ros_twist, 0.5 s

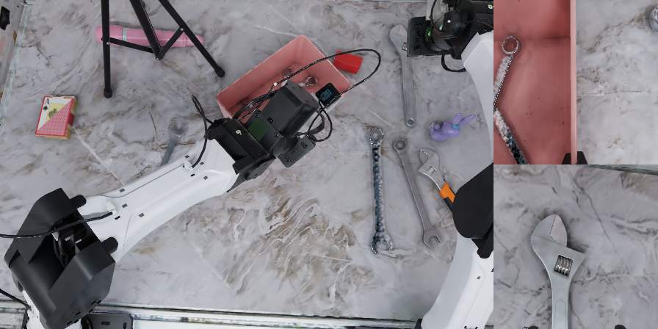R 583 -338 103, 50 -15 -85, 0 -98 18, 44. L 393 -91 81, 47 -42 -78, -75 -65 -11, 3. Camera 138 -12 732, 26 2 -96, 5 -100 -1

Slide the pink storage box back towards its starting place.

right_twist: {linear: {x: 0.000, y: 0.000, z: 0.000}, angular: {x: 0.00, y: 0.00, z: 0.00}}
right_gripper: {position: 0.045}
left_twist: {linear: {x: 0.000, y: -0.002, z: 0.000}, angular: {x: -0.01, y: -0.01, z: -0.01}}
left_gripper: {position: 0.000}
